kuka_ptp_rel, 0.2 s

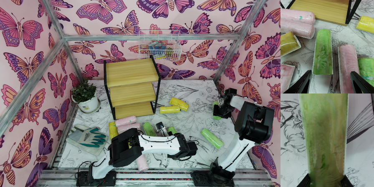R joints -21 111 73 -39 1 -3, 372 -452 35, 21 -8 -98, -32 -95 1, 39. L joints -80 123 94 -73 -48 -109, 193 -33 99, 69 28 -66, 41 -91 4, 66. Camera -129 66 867, 64 1 -77, 0 -100 -1

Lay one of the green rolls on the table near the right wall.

R: PTP_REL {A1 -0.02, A2 0.04, A3 0.09, A4 -0.05, A5 0.00, A6 -0.02}
R: GRIP(0.0)
L: PTP_REL {A1 -0.06, A2 -0.11, A3 -0.19, A4 0.31, A5 -0.12, A6 0.00}
L: GRIP(66.2)
